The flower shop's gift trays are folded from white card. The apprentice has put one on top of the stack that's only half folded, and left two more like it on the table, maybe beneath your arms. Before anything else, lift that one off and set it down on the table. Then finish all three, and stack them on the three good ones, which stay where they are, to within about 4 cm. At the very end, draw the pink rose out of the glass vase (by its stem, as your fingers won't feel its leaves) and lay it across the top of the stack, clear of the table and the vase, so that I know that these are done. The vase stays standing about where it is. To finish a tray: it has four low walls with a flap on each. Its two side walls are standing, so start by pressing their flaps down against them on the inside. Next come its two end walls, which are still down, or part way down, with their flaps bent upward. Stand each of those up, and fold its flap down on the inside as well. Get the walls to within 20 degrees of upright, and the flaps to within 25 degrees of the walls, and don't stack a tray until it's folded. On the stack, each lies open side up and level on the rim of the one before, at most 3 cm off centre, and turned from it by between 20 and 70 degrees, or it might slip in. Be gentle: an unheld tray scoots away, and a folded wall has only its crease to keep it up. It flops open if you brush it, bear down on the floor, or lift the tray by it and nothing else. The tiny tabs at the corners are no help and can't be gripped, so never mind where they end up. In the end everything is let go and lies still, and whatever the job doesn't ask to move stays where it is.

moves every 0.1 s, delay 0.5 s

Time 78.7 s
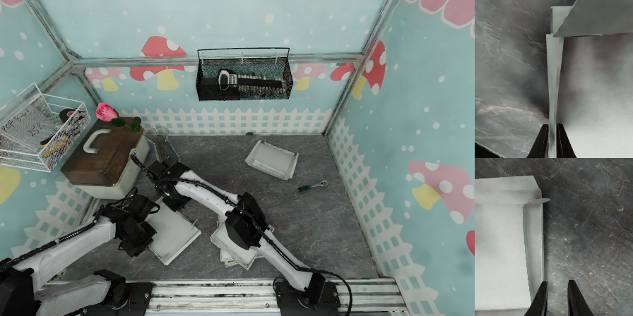C550 R445682342491598516559492580020 L413693303498600493560507579006

hold
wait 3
R501508501
R502516503
R502521502
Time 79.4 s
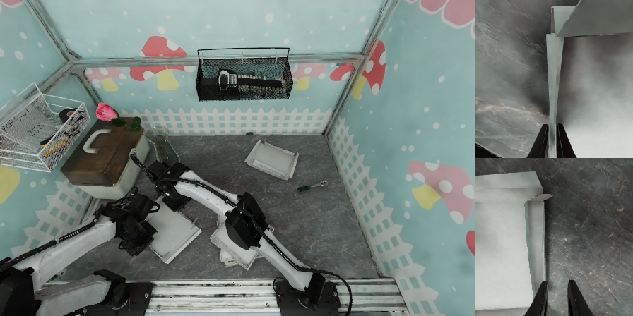C550 R445682342491598516559492580020 L413693303498600494560506580006

R502518501
R498508501
R497504499
R496500496
R496499493
R495497491
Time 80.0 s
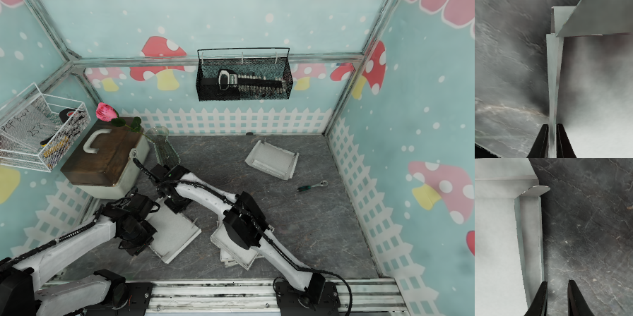C550 R446689343493599516559492580020 L413693303498600494560506580006

R494497488
R495497490
R496498490
R496498491
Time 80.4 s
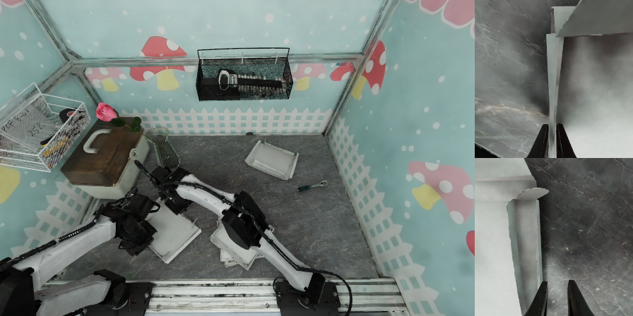C550 R445691343491598516559492580020 L413693303498600494560506580006

R497498492
R497500493
R498501494
R498501496
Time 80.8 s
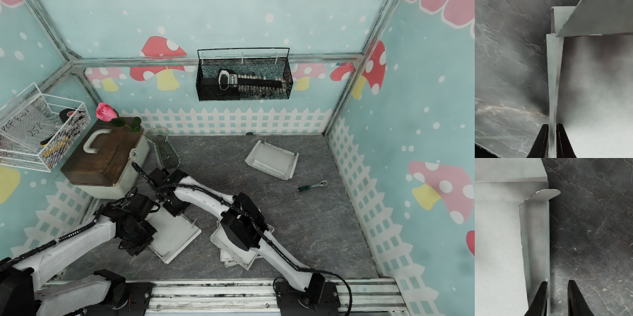C550 R443690341491598516559492580020 L413693303498600494560506580006

R499501496
R500502496
R500502496
R500502496
